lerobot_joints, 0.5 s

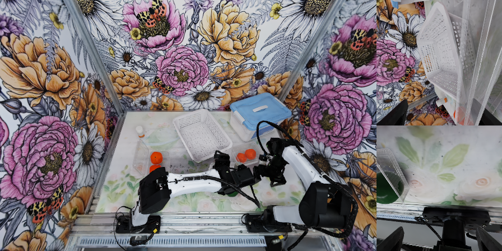R joints -4 80 57 -84 -9 -1, 154 -291 119, -26 17 -95, -11 -98 -14, 87. L joints -75 112 92 -53 -59 25, 243 -66 193, 87 6 -48, -49 5 -87, 79. Camera -120 74 891, 64 0 -77, 0 -100 0
{"right_j1.pos": -4.1, "right_j2.pos": 80.0, "right_j3.pos": 57.3, "right_j4.pos": -84.1, "right_j5.pos": -8.9, "right_j6.pos": -1.0, "right_grip.pos": 93, "left_j1.pos": -75.3, "left_j2.pos": 112.1, "left_j3.pos": 92.1, "left_j4.pos": -52.6, "left_j5.pos": -59.1, "left_j6.pos": 25.2, "left_grip.pos": 84}

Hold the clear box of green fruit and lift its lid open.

{"right_j1.pos": 0.3, "right_j2.pos": 77.9, "right_j3.pos": 53.5, "right_j4.pos": -84.4, "right_j5.pos": -7.7, "right_j6.pos": -5.0, "right_grip.pos": 92, "left_j1.pos": -72.1, "left_j2.pos": 111.8, "left_j3.pos": 91.6, "left_j4.pos": -43.8, "left_j5.pos": -55.3, "left_j6.pos": 32.1, "left_grip.pos": 84}
